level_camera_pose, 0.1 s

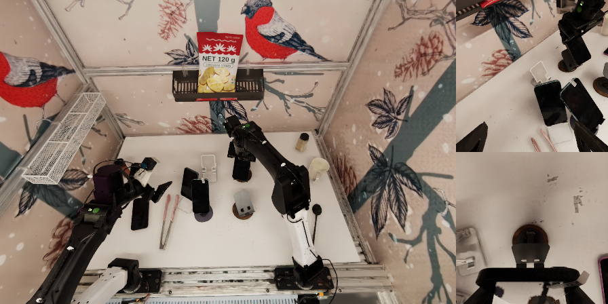R 54 737 570, 8 93 35, 97 0 -24, 71. L -254 632 409, 50 43 75, 75 23 -62, 92. Camera 902, -1 78 63, 100 2 0
R514684393508593535597500476071 L437658352550543575575523438092

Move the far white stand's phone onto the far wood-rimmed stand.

R514681392507593536597502477055 L438653353552537577574526438092
